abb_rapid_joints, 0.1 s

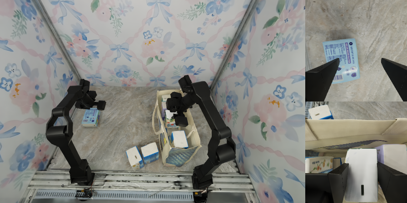R joints 17 94 103 -88 -24 -77, 278 -148 265, 5 44 -90, 99 9 10, 39. L joints 8 109 91 -60 4 11, 407 352 120, 23 -3 -97, -7 -100 2, 85. Camera -126 -51 867, 63 1 -77, 3 -100 1
T_ROB_R: MoveAbsJ [17.4,93.9,103.3,-88.2,-23.9,-76.8], vmax, fine, tool0;
T_ROB_R: g_MoveTo 39.4;
T_ROB_L: MoveAbsJ [7.6,108.9,91.3,-59.6,3.6,11.2], vmax, fine, tool0;
T_ROB_L: g_MoveTo 85.4;

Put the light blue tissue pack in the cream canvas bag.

T_ROB_R: g_MoveTo 0.0;
T_ROB_L: MoveAbsJ [11.6,117.2,100.0,-68.8,1.1,10.6], vmax, fine, tool0;
